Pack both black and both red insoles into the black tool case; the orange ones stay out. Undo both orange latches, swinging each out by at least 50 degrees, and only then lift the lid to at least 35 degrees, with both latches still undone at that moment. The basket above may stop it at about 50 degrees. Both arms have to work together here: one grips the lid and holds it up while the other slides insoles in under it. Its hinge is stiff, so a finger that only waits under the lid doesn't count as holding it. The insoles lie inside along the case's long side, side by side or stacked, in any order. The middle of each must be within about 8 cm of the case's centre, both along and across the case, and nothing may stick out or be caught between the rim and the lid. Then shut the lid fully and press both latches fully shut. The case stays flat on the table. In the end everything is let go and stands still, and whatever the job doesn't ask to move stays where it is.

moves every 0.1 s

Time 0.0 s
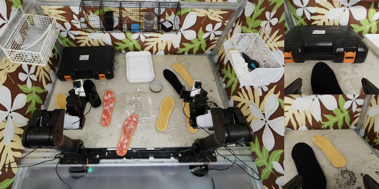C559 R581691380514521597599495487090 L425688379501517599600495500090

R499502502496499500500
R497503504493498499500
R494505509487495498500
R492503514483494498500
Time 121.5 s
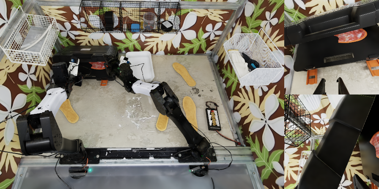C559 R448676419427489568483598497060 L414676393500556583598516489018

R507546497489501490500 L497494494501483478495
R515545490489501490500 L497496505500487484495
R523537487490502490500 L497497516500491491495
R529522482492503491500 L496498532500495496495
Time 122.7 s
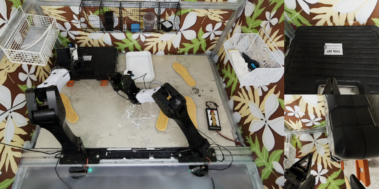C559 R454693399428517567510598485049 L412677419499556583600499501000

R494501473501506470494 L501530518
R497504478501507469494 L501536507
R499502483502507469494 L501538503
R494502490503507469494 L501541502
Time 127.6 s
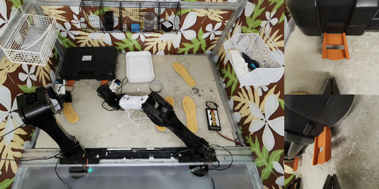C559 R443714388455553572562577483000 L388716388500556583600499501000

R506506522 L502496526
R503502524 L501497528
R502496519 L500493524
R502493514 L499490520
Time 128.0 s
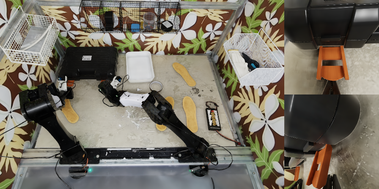C559 R444713395455551573559579482000 L388715394501555584600500498000

R503488510500499497500 L499485514
R504486509500499497500 L499481512
R505487509500500496500 L500477513
R505486510500499496500 L500472516
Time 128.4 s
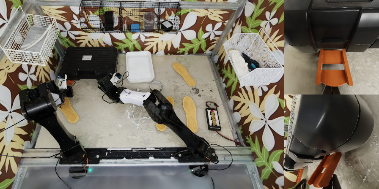C559 R443708398455551573559579482000 L388714396502557582600499499000

R504486513500499497500 L500469520
R505489515500499497500 L500468522502498501500
R505495515500499496500 L500472522502498501500
R505502515500499495500 L501476521
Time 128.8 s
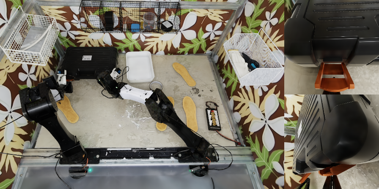C559 R443701403454550574558580482000 L388710401501557582600499499000

R505507512499499495500 L501479519
R505509510499499495500 L501482516
R505508507499499495500 L500484514
R503508507499499495500 L499486512
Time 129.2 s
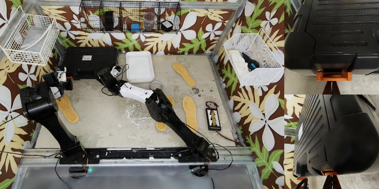C559 R443701405454550573558579482000 L388707404501557582600500499000

R501509509499500495500 L498488510
R501509511500500496500 L497490509
R503509511500501496500 L496491508
R506509509501501496500 L497492507
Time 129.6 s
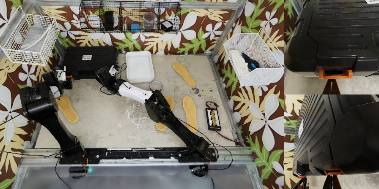C559 R440701406453551572559579482000 L387706405501556583600500499000

R508509509501502496500 L498493507
R509508508501502496500 L500494507
R509508508501502496500 L499493507
R509508508501502496500 L499494507
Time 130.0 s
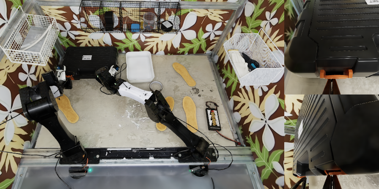C559 R440701406453552571559579483000 L387705405501556583600500499000

R509508508501502496500 L498494505
R509508508501502497500 L499497503
R509508507501502497500
R509507507500502498500
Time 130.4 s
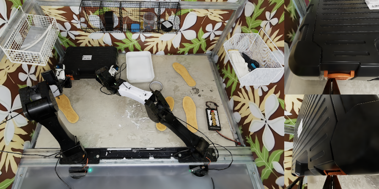C559 R440701406453552571561578484000 L386704406500556583600500501000

R508507507500503498500
R508506506500503499500
R506505505
R504503503
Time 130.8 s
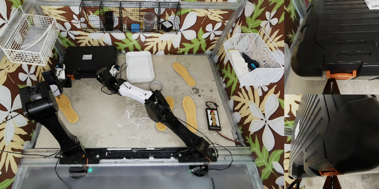C559 R442703408455552572561577483000 L386704407499556583600500501000

hold
hold
R499500498
hold
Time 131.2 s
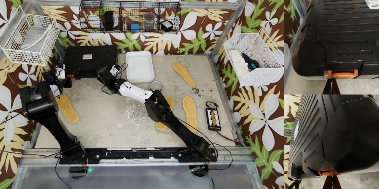C559 R443703408456552573561577482000 L386704407499556583600500501000

R499499498
R498497498
R498496498
R498496498
R498496498
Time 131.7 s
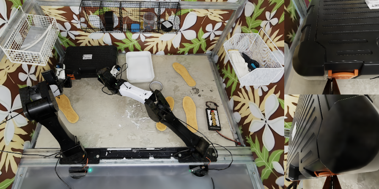C559 R443704408456553573562576482000 L386704407499556583600500501000

R497495498
R497495498
R497494499
R503492492503497498500 L506501491500498500500
R508489485507494494500 L512500483500497500500
R514485483511491491500 L515493471500496500540
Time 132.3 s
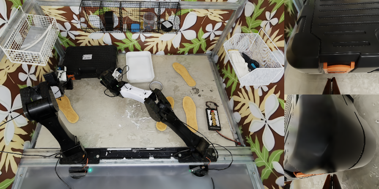C559 R448712406460557572568571481000 L389708403500559581600499502008

R510463486516488492500 L514476466502495501540
R498447493517488498500 L505467477506496502528
R498442498520486498500 L501463477505497502540
R501449500521484495500 L500470472502498501540
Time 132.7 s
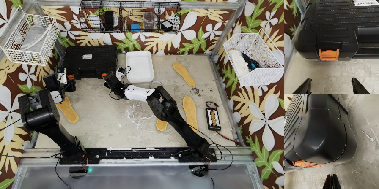C559 R454708404459552575575566495000 L393700395497556583600500504071

R501462498516487495500 L501481474500498500529
R502465498516485493500 L500483476500499499510
R504464497518483491500 L499487477499499499505
R508463494520480488500 L501493480
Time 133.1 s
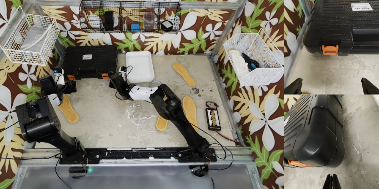C559 R461708406459549577583555508000 L392694389495555583600500506090

R509458496521479488500 L501494486
R505456498523478489500 L502497492
R501457498523478489500 L501499493
R497461502523477488500 L501498494
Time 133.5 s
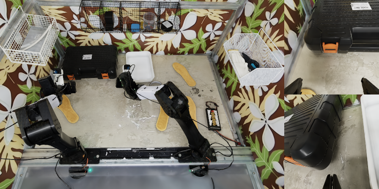C559 R470705408456544579588539527000 L393694388495556583600499506090

R496464506523477487500 L501497494
R491467518523477487500 L500497495
R486471527523477486500 L500497497
R480474519517480491500
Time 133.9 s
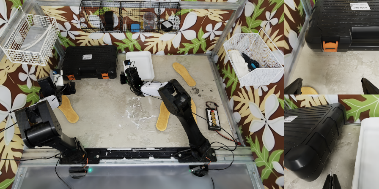C559 R474699417452536580588520544000 L393693387496556583600500505090

R475485521515481491500
R475499519512482490500
R473505515509483491500
R476508512505485492500
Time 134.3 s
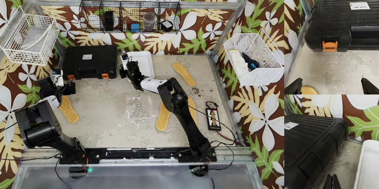C559 R471697427447530579584507553000 L393693387496556583600500505090

R480507511503487494500
R479503511502488496500
R480503507502489497500
R481505501500490497500
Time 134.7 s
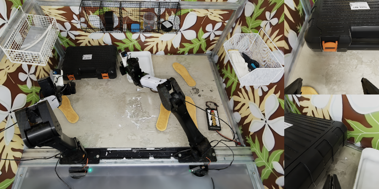C559 R471697434446529579583503556000 L393693386496556583600500505090

R481507497500490497500
R480507497499490498500
R481505498500491498500
R482504499500491498500
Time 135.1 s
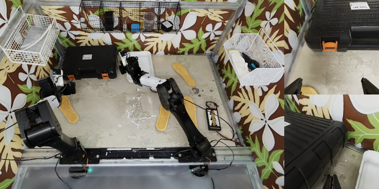C559 R470698437445530578582501557000 L393693386496556583600500505090

R483504498500491498500
R483504497500491499500
R483504494499491499500
R483504492499492499500
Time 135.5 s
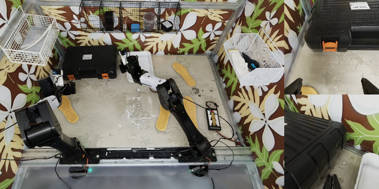C559 R470699439445530578582500557000 L393693386496556583600500505090

R482503490499492499500
R482502490500492500500
R482501490500492500500
R482502490500492500500
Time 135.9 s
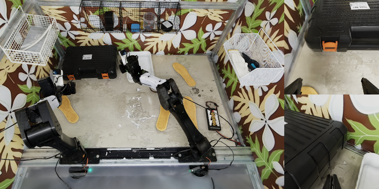C559 R469699439444530577581500559000 L393693386496556583600500505090

R486501491500493500500
R489501492500494500500
R491500494500496500500
R493500495
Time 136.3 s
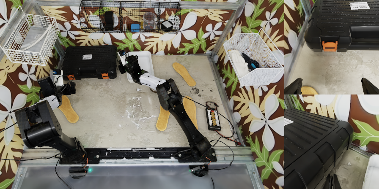C559 R467700438440530574578500563000 L393693386496556583600500505090

R495500497
R498500498
hold
R502500502
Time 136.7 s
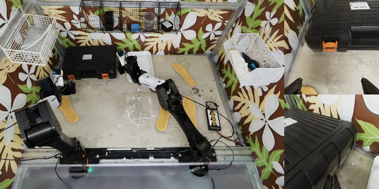C559 R466700437439530573577500564000 L393693386496556583600500505090

R503500502
R502500502
R502500502
R502500501
R502500501
R502500501
R502500501
R498500501
R495500500
R492500500
R490501499
R491502498
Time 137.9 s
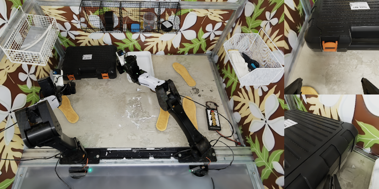C559 R464699438439530574577500564000 L393693386496556583600500505090

R490502496
R489503496
R491502497
R488502496
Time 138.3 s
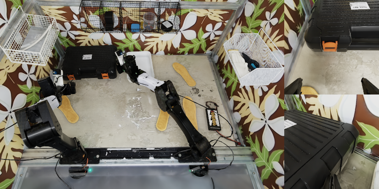C559 R463699438440530575578499563000 L393693386496556583600500505090

R485503493
R485503492
R486504491
R486503490498498500500
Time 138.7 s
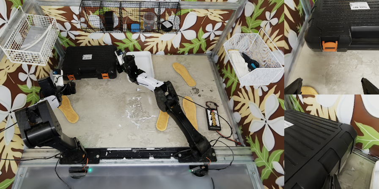C559 R463699439442530576579499561000 L393693386496556583600500505090

R486503490498497500500
R486503489498497501500
R486503489499497501500
R487503489499497501500
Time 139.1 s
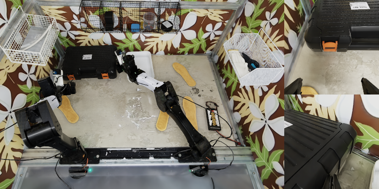C559 R463699440443530577580498560000 L393693386496556583600500505090

R487503489499496501500
R488503490499496501500
R488503490499496501500
R488503490499496501500
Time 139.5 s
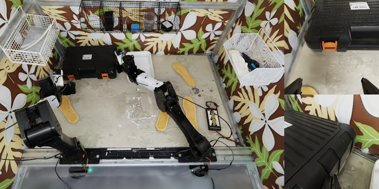C559 R463699439443530577580499560000 L393693386496556583600500505090

R489503491499496500500
R492503493499496500500
R495504495499497500500
R499504499
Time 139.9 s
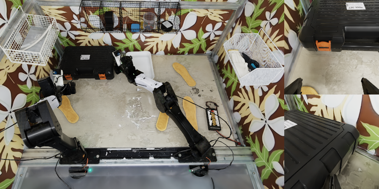C559 R460699437441530575578500562000 L393693386496556583600500505090

R503504501
R504504502
R503504502
R504504502
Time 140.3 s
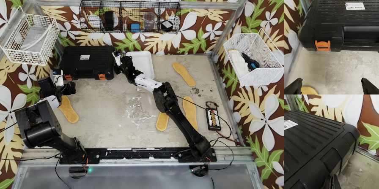C559 R459699437440529575578500562000 L393693386496556583600500505090

R504504502
R503504502
R503504502
R503503502
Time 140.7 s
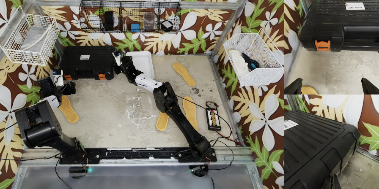C559 R459699437440529574578500563000 L393693386496556583600500505090

R503504502
R510500496
R516497491
R524488481
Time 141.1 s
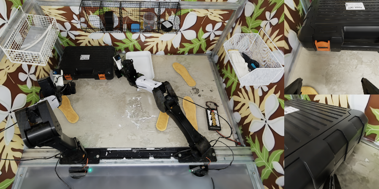C559 R460707432437535570575501566000 L393693386496556583600500505090

R530457482504504502500
R535453481505507503540
R534446483508509504540
R532442489510510506535
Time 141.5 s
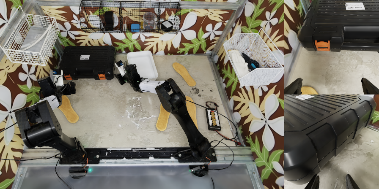C559 R466708417435542564571502570041 L393693386496556583600500505090

R531436491511511507540
R530432493512512507540
R525432504513512508526
R520433517514512508509
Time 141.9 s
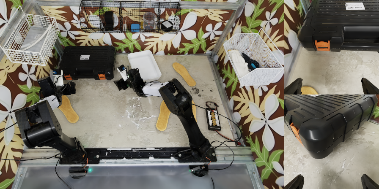C559 R469705407434542562570503572086 L393693386496556583600500505090

R521437518514513508500
R525443511512513507500
R527443506511513506500
R524438507512513507500
